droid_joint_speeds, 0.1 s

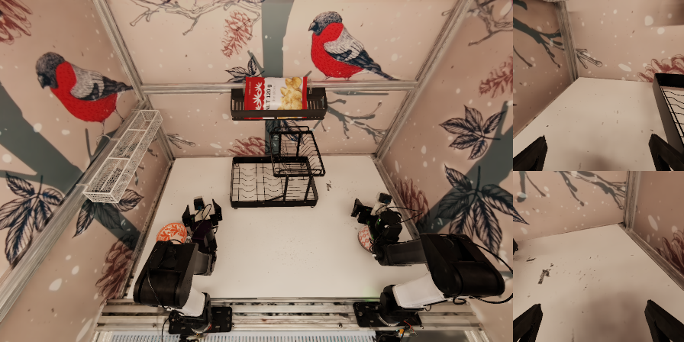R joints -3 87 13 61 9 7, 363 -349 100, 95 -21 -24, -23 -97 -8, 91. L joints -6 87 11 72 -22 1, 359 331 137, 95 29 -8, 28 -96 -5, 91. Camera -107 112 855, 66 -1 -75, -3 -100 -2

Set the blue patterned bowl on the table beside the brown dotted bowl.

[0.12, -0.93, 0.23, -1.83, 0.27, 0.32, 0.14, 0.00, 0.00, 0.00, 0.00, 0.00, 0.00, 0.00]
